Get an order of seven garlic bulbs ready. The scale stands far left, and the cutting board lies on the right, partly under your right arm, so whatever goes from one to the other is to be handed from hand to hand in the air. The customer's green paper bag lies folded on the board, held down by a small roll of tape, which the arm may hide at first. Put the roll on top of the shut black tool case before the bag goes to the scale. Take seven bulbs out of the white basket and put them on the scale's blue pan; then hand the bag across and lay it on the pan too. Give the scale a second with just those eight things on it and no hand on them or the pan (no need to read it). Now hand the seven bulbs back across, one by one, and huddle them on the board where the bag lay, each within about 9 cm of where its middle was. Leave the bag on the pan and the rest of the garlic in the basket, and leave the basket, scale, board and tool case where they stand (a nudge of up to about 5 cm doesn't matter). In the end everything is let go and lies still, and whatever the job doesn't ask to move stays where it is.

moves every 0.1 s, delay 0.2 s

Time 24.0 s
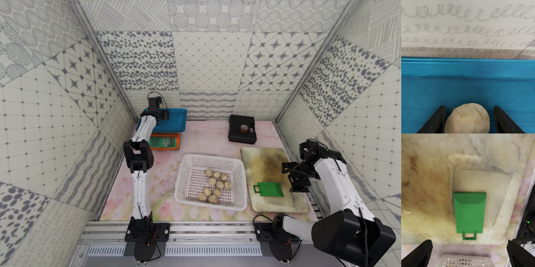C551 R607670310501600501498501400089 L434670430498567574600501502059

L501456481
L508441474502502501500
L514429468504504503500
L528437452503507504500
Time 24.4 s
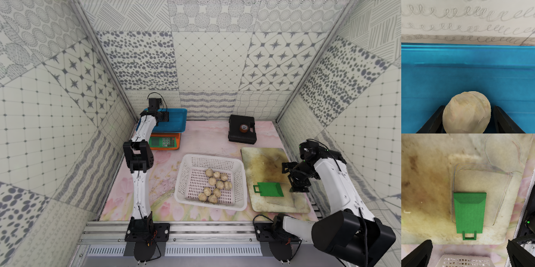C551 R607670310501600501498501400089 L434672426498573569600501501059

L541455440499510505500
L551477429494512505500
L552486428492512505500
L549491426491511505500
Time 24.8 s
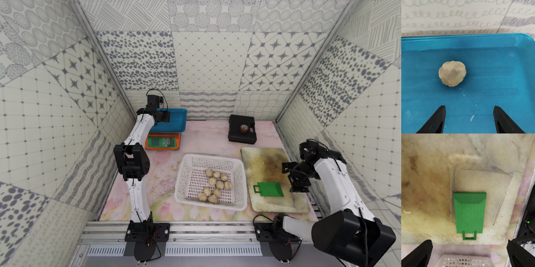C551 R607670310501600501498501400089 L440660413501574567600503495059

L545490425490510505500
L544489424490509505500
L543489424490509505500
L542492423490508505500
